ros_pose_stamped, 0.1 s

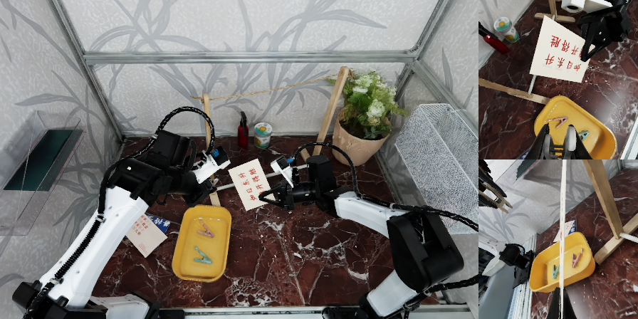R 304 -25 191, 2 97 -24, 78 -16 -61, 1. L 273 123 297, 40 -50 -77, -85 -52 -11, 20. Camera -123 50 886, 64 0 -77, -1 -100 0
right_pose: {position: {x: 0.3036, y: -0.0249, z: 0.1906}, orientation: {x: -0.713, y: -0.333, z: -0.272, w: 0.554}}
right_gripper: {position: 0.0007}
left_pose: {position: {x: 0.2731, y: 0.1232, z: 0.2966}, orientation: {x: 0.811, y: -0.476, z: 0.317, w: 0.121}}
left_gripper: {position: 0.0200}

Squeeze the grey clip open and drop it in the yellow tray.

right_pose: {position: {x: 0.2876, y: -0.0332, z: 0.1744}, orientation: {x: -0.737, y: -0.306, z: -0.214, w: 0.564}}
right_gripper: {position: 0.0000}
left_pose: {position: {x: 0.2644, y: 0.1317, z: 0.2562}, orientation: {x: 0.843, y: -0.461, z: 0.258, w: 0.096}}
left_gripper: {position: 0.0182}
